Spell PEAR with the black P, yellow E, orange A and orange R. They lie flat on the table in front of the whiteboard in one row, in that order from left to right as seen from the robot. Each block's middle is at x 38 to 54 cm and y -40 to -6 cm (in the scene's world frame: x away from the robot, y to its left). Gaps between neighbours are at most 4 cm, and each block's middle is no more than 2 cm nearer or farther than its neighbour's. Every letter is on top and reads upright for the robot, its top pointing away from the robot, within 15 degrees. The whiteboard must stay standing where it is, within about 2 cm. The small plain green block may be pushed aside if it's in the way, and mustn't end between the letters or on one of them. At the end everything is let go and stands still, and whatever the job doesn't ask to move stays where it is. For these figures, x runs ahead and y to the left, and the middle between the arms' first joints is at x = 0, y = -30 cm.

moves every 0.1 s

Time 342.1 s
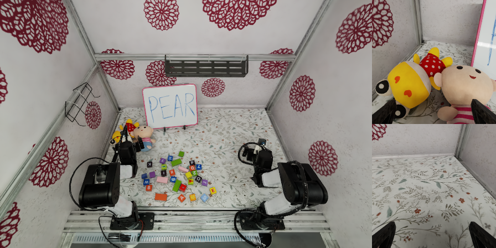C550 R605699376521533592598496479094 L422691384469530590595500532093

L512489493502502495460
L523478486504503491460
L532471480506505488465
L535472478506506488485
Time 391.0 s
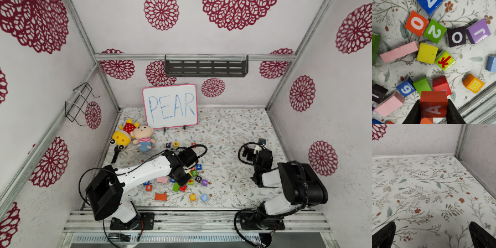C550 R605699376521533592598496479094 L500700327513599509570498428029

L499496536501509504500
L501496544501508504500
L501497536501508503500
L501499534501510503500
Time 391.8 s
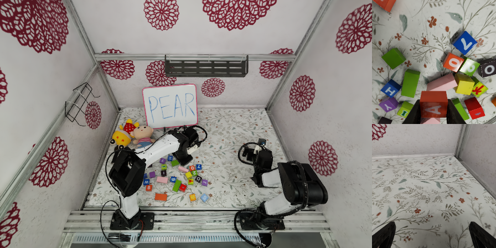C550 R605699376521533592598496479094 L501700351507599507561501420029

L499502533500514503500
L501503539500514503500
L499506543501516503500
L498507541500518504500
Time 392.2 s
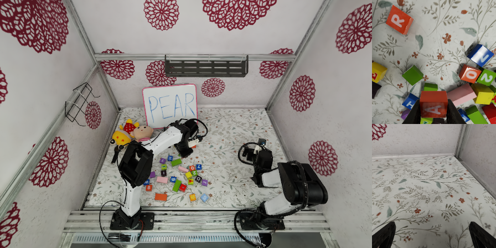C550 R605699376521533592598496479094 L502701364506600507551503414029

L499506534500517503500
L498509535500520504500
L497511536500522504500
L497509528500519503500
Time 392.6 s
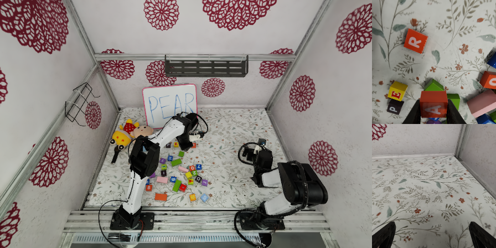C550 R605699376521533592598496479094 L503703376505600506536504407029

L496513527499520503500
L496513525499522504500
L499511522499519503500
L497515518498520503500
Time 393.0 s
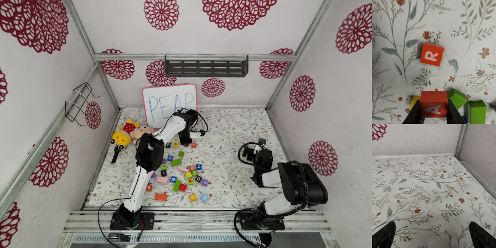C550 R605699376521533592598496479094 L504706384504600506519505402029

L495516512497520504500
L496516513497520503500
L495518508497514503500
L495517503497509503500
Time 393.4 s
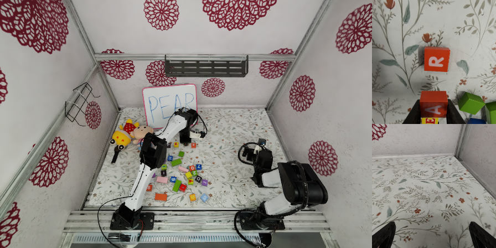C550 R605699376521533592598496479094 L503710388502600503503503400029

L496514500497505502500
L497513500497503502500
L497513501498502502500
L498514501498502502500
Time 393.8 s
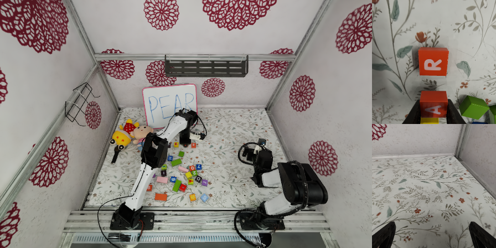C550 R605699376521533592598496479094 L503713387501600501501501400029

L497513501498502502500
L498511501
L498508502
L498505502
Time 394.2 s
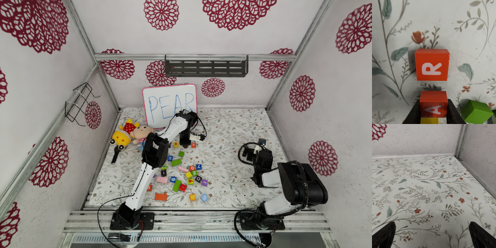C550 R605699376521533592598496479094 L503715387500600499500499400029

L498504502
L498504501
L498504501
L498504501
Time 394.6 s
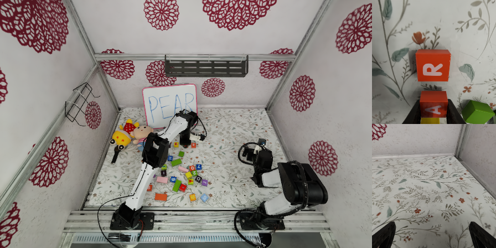C550 R605699376521533592598496479094 L503716388499600499500499400029

L498503500
L498501500
hold
hold
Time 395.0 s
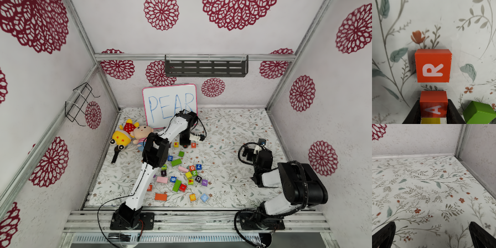C550 R605699376521533592598496479094 L503716388499600499499499400029

hold
hold
hold
L500500499500500500519
L500500499500500500519
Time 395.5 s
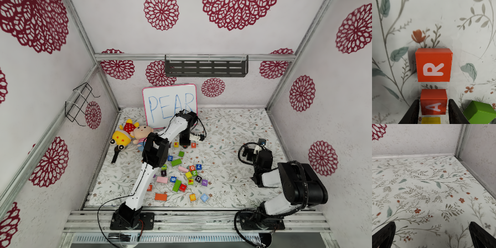C550 R605699376521533592598496479094 L503716388499600499499499400040

L500500499500500500512
hold
hold
hold
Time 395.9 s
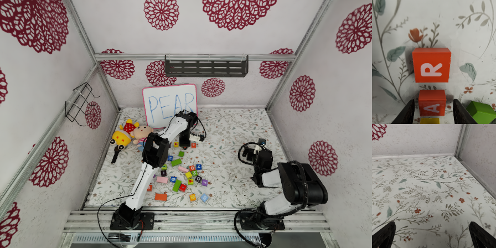C550 R605699376521533592598496479094 L502717387499600498499498400046

L501488501502500498500
L501478502504500497500
L501467502506500496500
L502456504508500495500
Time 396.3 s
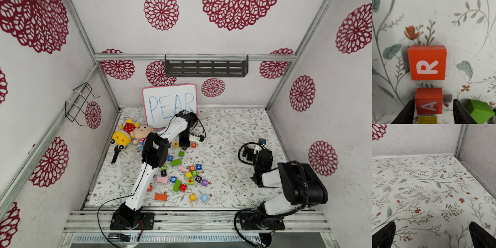C550 R605699376521533592598496479094 L502715387499600499499499400046

L496452501508500495500
L489455496506500496500
L481465490502500498500
L480473490500500499500
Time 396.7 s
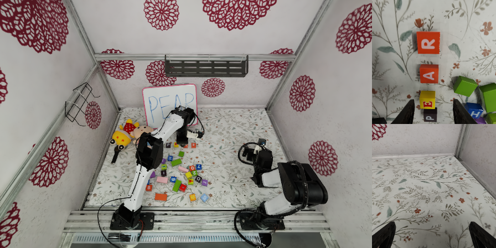C550 R605699376521533592598496479094 L498705385501600503500503400046

L485481492
L488485491499500500500
L490485490
L491484491500501500500
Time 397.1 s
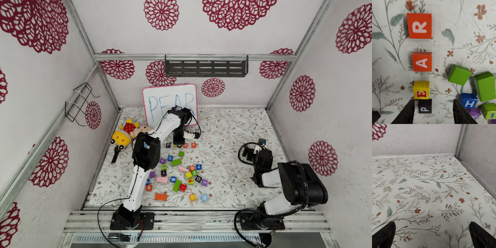C550 R605699376521533592598496479094 L494704383499600500500500400046

L492483494
L492483496501500499500
L491485495
L491486494500500500500
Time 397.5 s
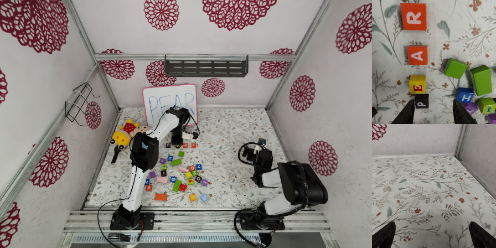C550 R605699376521533592598496479094 L491703381499600499500499400046

L492486494
L495486496
L496486497
L498486499
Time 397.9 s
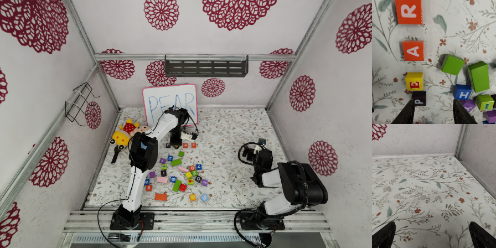C550 R605699376521533592598496479094 L490703380498600498500498400046

L498486499
L499486499
L498487499
L499488499
L499493499
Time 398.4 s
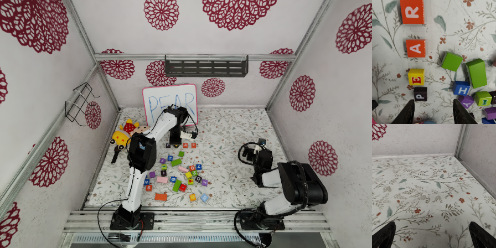C550 R605699376521533592598496479094 L490699380499600500500500400046

L500498499
L500502499
L500503499
L500502500
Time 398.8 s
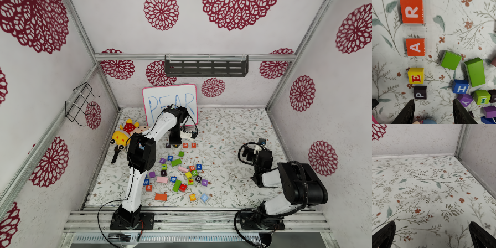C550 R605699376521533592598496479094 L490699380499600500500500400046

L500502500
hold
hold
hold
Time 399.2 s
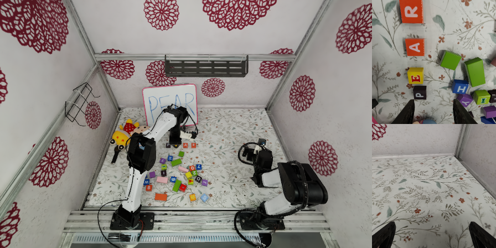C550 R605699376521533592598496479094 L490699380499600499500499400046

hold
hold
hold
hold
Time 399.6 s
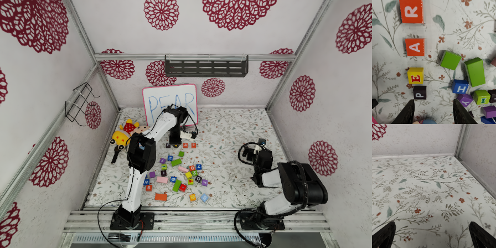C550 R605699376521533592598496479094 L490699380499600499500499400046

hold
hold
hold
hold
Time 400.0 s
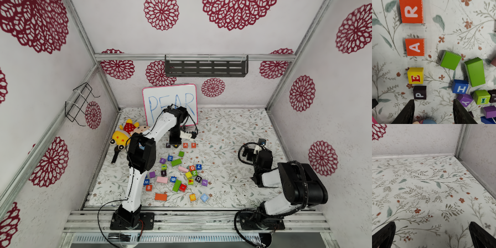C550 R605699376521533592598496479094 L490699380499600499500499400046

hold
hold
hold
hold
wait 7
done
